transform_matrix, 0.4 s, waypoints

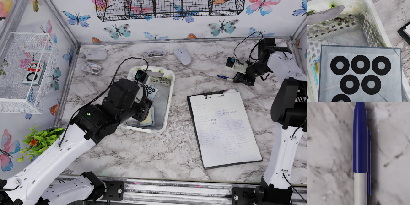R 499 -276 13, 14 42 -90, 93 -35 -3, 14. L 292 113 238, 62 -28 -73, -45 -89 -4, 57. Camera 0 -5 854, 41 12 -90, 5 -99 -11
right matrix: 0.328 0.935 0.136 0.499 0.833 -0.354 0.425 -0.276 0.445 -0.026 -0.895 0.013; gripper: 0.014
left matrix: 0.640 -0.453 0.620 0.292 -0.355 -0.891 -0.285 0.113 0.682 -0.038 -0.731 0.238; gripper: 0.057

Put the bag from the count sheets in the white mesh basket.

right matrix: 0.319 0.924 0.210 0.510 0.820 -0.380 0.428 -0.262 0.475 0.036 -0.879 0.044; gripper: 0.075
left matrix: 0.645 -0.200 0.738 0.308 -0.153 -0.979 -0.132 0.235 0.749 -0.028 -0.662 0.298; gripper: 0.046
